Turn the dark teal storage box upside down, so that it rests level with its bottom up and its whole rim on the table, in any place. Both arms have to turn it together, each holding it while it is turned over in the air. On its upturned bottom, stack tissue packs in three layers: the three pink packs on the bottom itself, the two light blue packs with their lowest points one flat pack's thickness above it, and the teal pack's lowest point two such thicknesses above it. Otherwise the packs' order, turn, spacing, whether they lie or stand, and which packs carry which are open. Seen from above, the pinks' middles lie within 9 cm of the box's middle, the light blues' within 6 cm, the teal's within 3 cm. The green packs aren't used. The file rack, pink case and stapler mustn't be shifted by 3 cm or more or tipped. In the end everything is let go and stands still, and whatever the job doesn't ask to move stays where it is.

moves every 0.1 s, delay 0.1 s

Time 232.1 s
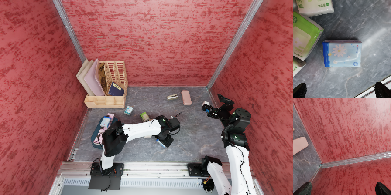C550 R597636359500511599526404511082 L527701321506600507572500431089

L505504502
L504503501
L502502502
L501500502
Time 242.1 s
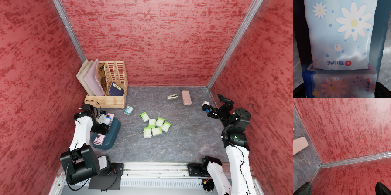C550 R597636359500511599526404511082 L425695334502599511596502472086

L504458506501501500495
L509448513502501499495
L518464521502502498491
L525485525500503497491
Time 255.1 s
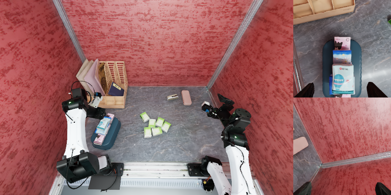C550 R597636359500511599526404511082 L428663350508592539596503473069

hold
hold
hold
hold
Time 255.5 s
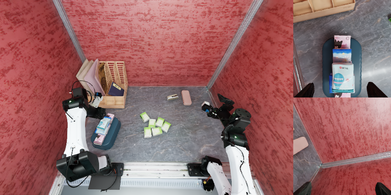C550 R597636359500511599526404511082 L428663349508592537596503473069

hold
hold
hold
hold
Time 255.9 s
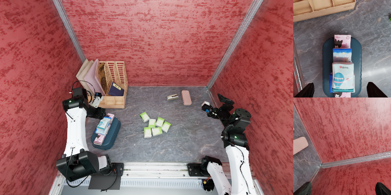C550 R597636359500511599526404511082 L428663349507593537596503473069

hold
hold
hold
hold
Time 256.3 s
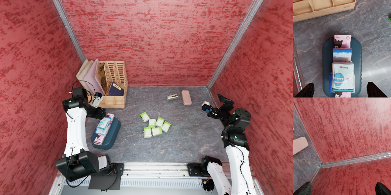C550 R597636359500511599526404511082 L428663349507593537596503473069

hold
hold
hold
hold
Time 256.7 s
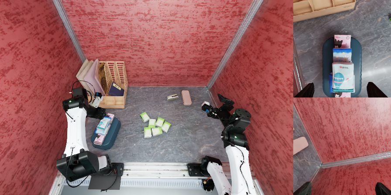C550 R597636359500511599526404511082 L428663349507593537596503473069

done
